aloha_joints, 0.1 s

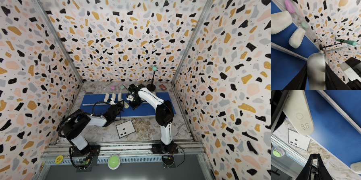R joints 35 115 103 -79 -12 -5, 291 -64 132, -11 17 -98, 62 -75 -20, 11. L joints -44 98 35 46 -22 -70, 360 47 123, 90 -34 -27, 6 -50 86, 36. Camera -139 -40 873, 66 -4 -75, -3 -100 3
[-0.761, 1.712, 0.606, 0.806, -0.384, -1.225, 0.39, 0.608, 2.005, 1.792, -1.381, -0.213, -0.096, 0.12]

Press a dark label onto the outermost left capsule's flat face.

[-0.830, 1.822, 0.644, 1.020, -0.498, -1.266, 0.21, 0.551, 1.991, 1.860, -1.391, -0.309, 0.435, 0.07]
